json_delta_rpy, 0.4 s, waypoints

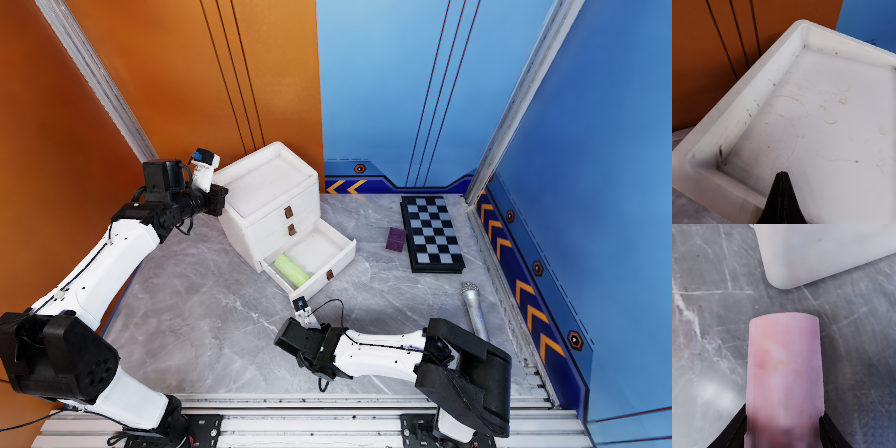R 203 10 29, 50 23 -83, 42 -91 1, 41. L 492 232 281, 82 -28 -50, -33 -94 -1, 0. Camera -58 -63 795, 65 0 -76, 0 -100 -1

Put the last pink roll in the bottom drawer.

{"right": {"position": {"x": 0.1, "y": -11.7, "z": 61.5}, "rotation": {"roll": 0.2, "pitch": -3.7, "yaw": 3.0}, "grip": 0.00}, "left": {"position": {"x": -2.7, "y": 1.3, "z": -15.5}, "rotation": {"roll": 0.5, "pitch": 3.0, "yaw": 0.4}}}
